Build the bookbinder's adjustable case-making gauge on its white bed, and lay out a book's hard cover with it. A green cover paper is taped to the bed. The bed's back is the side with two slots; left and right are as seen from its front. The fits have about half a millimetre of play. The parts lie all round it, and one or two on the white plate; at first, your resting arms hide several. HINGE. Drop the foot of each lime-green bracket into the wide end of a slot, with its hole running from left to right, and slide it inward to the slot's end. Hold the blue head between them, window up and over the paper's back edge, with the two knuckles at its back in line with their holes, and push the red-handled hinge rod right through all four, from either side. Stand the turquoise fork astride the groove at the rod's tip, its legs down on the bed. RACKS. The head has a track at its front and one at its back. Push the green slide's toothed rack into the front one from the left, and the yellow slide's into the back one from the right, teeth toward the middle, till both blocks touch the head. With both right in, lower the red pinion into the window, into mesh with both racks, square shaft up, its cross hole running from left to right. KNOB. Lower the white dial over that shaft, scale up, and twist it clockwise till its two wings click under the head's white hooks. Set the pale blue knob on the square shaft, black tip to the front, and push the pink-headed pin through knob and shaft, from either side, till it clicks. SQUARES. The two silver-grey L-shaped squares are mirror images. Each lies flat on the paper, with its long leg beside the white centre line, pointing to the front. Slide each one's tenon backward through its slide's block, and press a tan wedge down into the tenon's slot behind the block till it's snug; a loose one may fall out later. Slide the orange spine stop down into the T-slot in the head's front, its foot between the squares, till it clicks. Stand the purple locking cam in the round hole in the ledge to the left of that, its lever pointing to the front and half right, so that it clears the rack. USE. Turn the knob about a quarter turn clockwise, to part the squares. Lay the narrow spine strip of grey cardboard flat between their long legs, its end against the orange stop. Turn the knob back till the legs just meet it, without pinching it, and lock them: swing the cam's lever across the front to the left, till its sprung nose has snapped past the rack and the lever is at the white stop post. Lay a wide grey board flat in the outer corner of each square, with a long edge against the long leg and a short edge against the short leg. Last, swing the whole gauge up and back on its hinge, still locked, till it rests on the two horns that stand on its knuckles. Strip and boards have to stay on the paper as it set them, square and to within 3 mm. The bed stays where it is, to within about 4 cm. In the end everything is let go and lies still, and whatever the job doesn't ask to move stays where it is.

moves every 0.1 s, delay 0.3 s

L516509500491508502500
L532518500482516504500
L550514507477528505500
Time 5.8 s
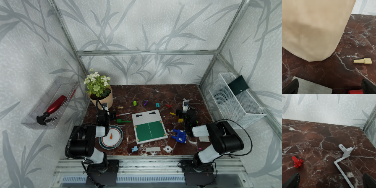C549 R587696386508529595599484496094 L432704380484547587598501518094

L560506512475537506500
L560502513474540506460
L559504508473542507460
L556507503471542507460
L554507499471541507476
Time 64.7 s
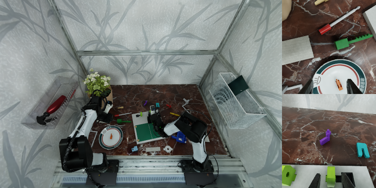C549 R522708380478537590597499525031 L440695359522592532591492459037

R554516422473456481500 L509514536530543486500
R558520417472452481540 L509517536528537487500
R557523410470448482540 L508517538526531488500
R555517410472448484540 L510515528518520491500
R553511410473448486521 L510514519510510493500
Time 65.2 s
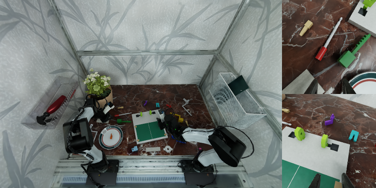C549 R539701363460555573585492553040 L441705369550579536565493424037

R550501420478452488512 L508505509506504495500
R548491432483455491500 L507500504504502495500
R542501446486466494500 L507498501502502495500
R536514459488475496500 L507498499501502495500
R513521470490484501500 L507499499501502495500
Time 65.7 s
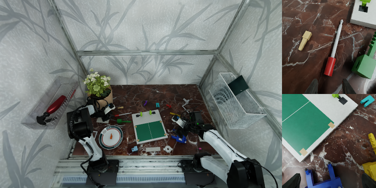C549 R568700344453580538553491584091 L442713377561571535550500413037

R496518482493492504500 L507499499501502495500
R487510489496496505500 L507499499501502495500
R487507490496498506500 L507499499501502495500
R489505490496499506500 L506499499501502496500
R490504490496499506500 L504500499
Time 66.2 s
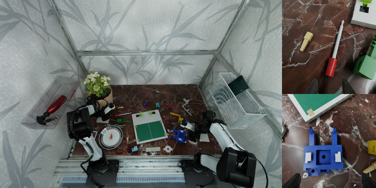C549 R582704337455587521535496594091 L442713377562570536550501413037

R490504489496499506500 L503500499
R490504489495499506500 L502501499
R490503491496500505500
R492501493497500504500 L500501499
R494500495498500503500 L499501499
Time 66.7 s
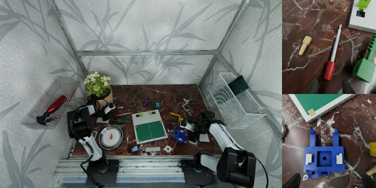C549 R581705337455587520534496594091 L443712377565567536548500412037

R497499497
R499499498
hold
hold
hold
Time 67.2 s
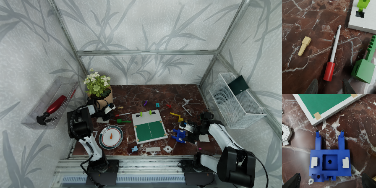C549 R579706335451585518534500594091 L444712377565567536548500412036

hold
hold
hold
hold
hold
L501505504501499501500
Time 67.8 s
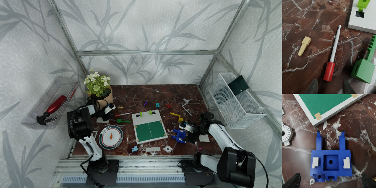C549 R579706335451585518534500594091 L444712377565567536548500412036

L502508508502499501500
L504514510
L506517512
L507517511
L507516509
L504512507501499502500
L503509505
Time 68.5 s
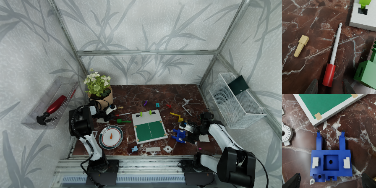C549 R579706335451585518534500594091 L446718378566567535547499412036

L500505505
L499503505
L498502505
L498502504
L498501504
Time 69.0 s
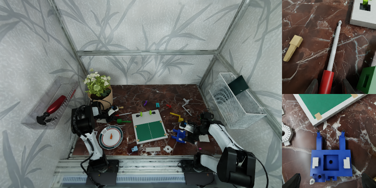C549 R579706335451585518534500594091 L448721379566567535547500412036

L498501503
L498501503
L499501502
L499500502
hold
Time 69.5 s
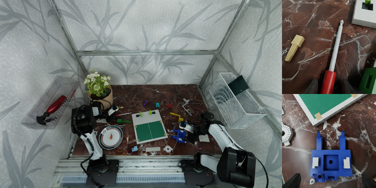C549 R579706335451585518534500594091 L448721379565567535548500412036

hold
hold
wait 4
L500499501500500499464
L500499501500500499464
L500499501500500499484
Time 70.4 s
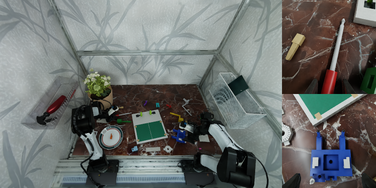C549 R579706335451585518534500594091 L448722379564568536548500412036

L500499501500500499485
L500499501500500499485
L500499501500500499485
hold
hold
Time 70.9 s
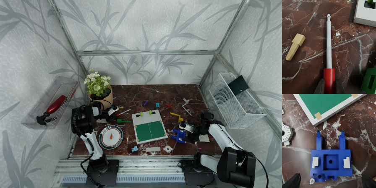C549 R579706335451585518534500594091 L448722380564568536548501412015

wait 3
R498504505502500500500
R497508510503501500500
R495515511504501500500
R493519512503501500500
R493520508
R494518507500501500500
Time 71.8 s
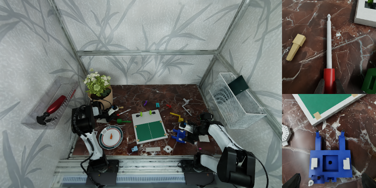C549 R578708335451585519534498594091 L448722380564568536548501412015

R496513505
R496511502499500501500
R497507502
R498504502
R498502502
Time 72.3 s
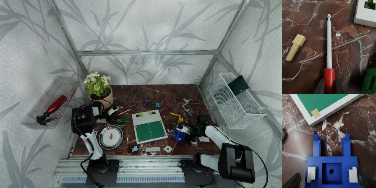C549 R576714335451585518534500594091 L448722380565567536548500412015

R498501502
R498501502
R498501501
R498501501
R498500501
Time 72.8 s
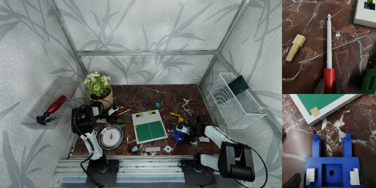C549 R576715335451585518534500594091 L448722380565567536548500412015

hold
hold
hold
hold
R499499500500500500460
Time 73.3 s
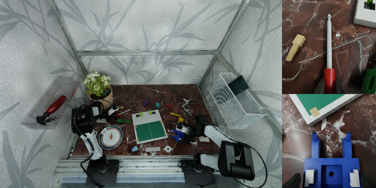C549 R576716336451585518534500594091 L448722380565567536548500412015

R499499500500500500460
R499499500500500500460
R500499500500500500460
R500499500500500500460
hold
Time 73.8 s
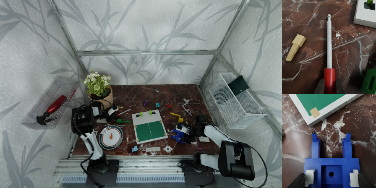C549 R575716336451585517534501594077 L448722380565567536548500412015

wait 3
R502492501498506500490 L501494497497500500490
R504485501494511499490 L502487493495499499490
R490470521499525499490 L516470493495500499490
R476456543505537497490 L529454494496501500490
R457456554511544498490 L546442497499503501490
R450459562516551500490 L553442499500505502490
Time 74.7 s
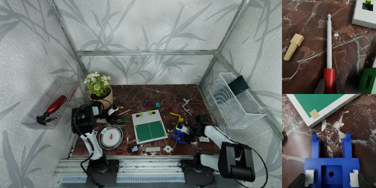C549 R575714336451585518539503592078 L448721379565568533548496413015

R448469560516554501490 L556448497501506502490
R448471559517555501490 L555454493501507503490
R448471559518554499490 L538471480502511503490
R447469557519551499490 L522483471505514504490
R441467558520546500490 L483505473505513504490
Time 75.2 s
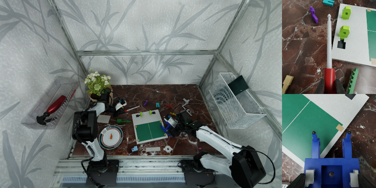C549 R552704346466586538568494573078 L470701378570566526538496408015

R438468556519541501490 L455522477505514503490
R446486549516531502490 L441531484503510502490
R455505540514523503490 L440537487500508502490
R483517524509514499490 L457530491499506501490
R497518516507508497490 L468519497500504500490
